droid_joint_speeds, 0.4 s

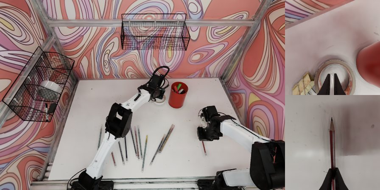R joints 7 81 43 -44 0 9, 240 -275 44, 15 1 -99, -3 -100 -2, 5. L joints -34 148 130 -29 -3 -4, 555 -55 71, 59 -34 -73, -48 -88 2, 8. Camera -117 64 875, 63 -1 -78, -1 -100 0

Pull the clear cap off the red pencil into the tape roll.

[0.00, 0.08, -0.11, 0.20, -0.02, 0.00, 1.00, 0.00, -0.01, -0.02, 0.02, -0.01, -0.01, 1.00]
